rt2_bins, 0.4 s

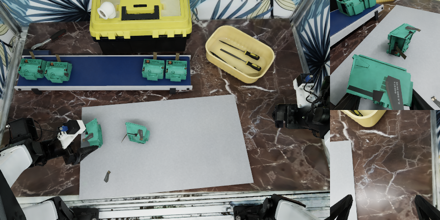R 282 -375 149, 44 -1 -90, -1 -100 1, 92. L 240 240 73, 41 -77 -50, -87 -49 3, 70. Camera -4 6 871, 39 -1 -92, -2 -100 0

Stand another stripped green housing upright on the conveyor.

0 128 128 128 128 128 128 0 148 137 142 171 137 128 98
